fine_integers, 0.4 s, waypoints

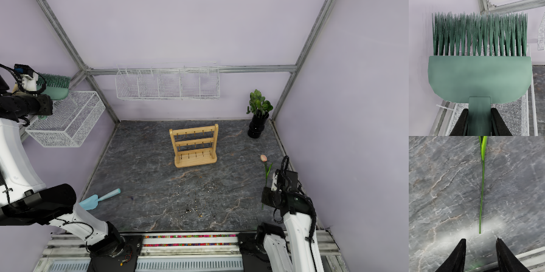R 156 -351 108, 36 -12 -92, -34 -94 -1, 40. L 397 510 452, 78 35 -51, 23 -93 -30, 22. Camera -51 -60 791, 64 -1 -77, -2 -100 0
15584,-35111,10814,29774,-5267,5905,4023,39698,51049,45182,-24441,-890,-12903,2200

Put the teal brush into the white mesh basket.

15582,-35118,10814,29784,-5252,5896,4044,42893,51640,36682,-27639,498,-11270,51
